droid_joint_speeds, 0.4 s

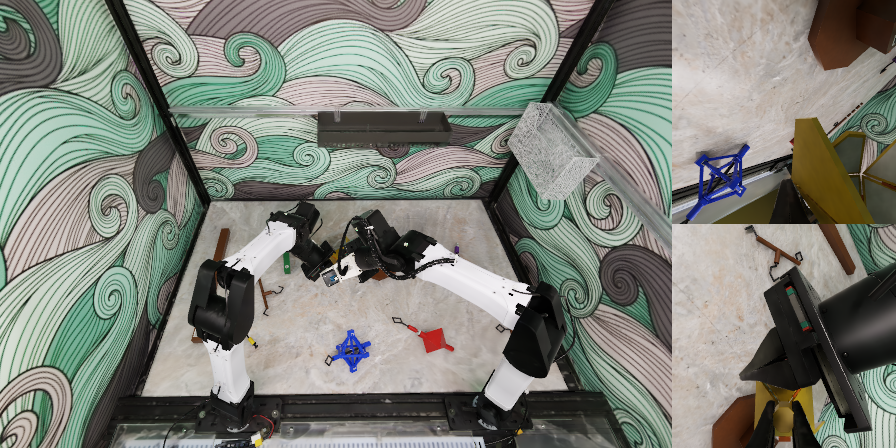R joints 46 100 88 -38 -8 -79, 312 52 202, 36 55 -76, 66 42 62, 13. L joints -21 108 87 -61 39 -53, 315 64 138, -12 -63 -77, 51 -70 50, 0. Camera -135 75 876, 65 -1 -76, -1 -100 1

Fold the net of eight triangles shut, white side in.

[0.00, 0.00, 0.01, -0.01, 0.01, 0.00, 1.00, 0.04, -0.09, -0.10, -0.03, 0.01, 0.06, 1.00]
